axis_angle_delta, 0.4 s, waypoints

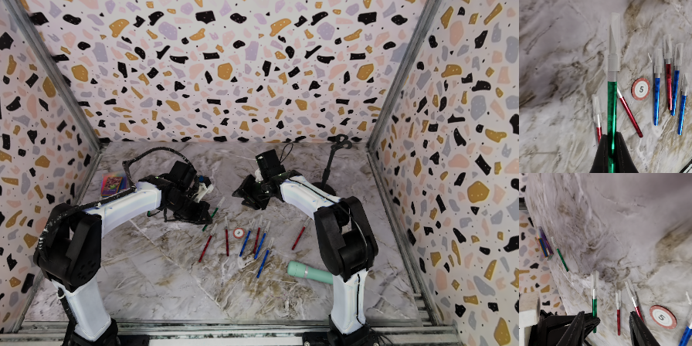R 406 -31 108, 25 65 -72, -27 -66 -70, 40. L 343 73 76, 11 -47 -88, -38 -84 39, 7. Camera -136 -75 877, 64 -2 -76, -2 -100 1

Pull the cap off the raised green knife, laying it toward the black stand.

right position: 1.3 0.6 0.1; rotation: 0.15 -0.11 -0.98 3.9; gripper: 3.9
left position: 1.2 -1.5 1.3; rotation: -0.99 0.15 0.07 3.6; gripper: 0.0
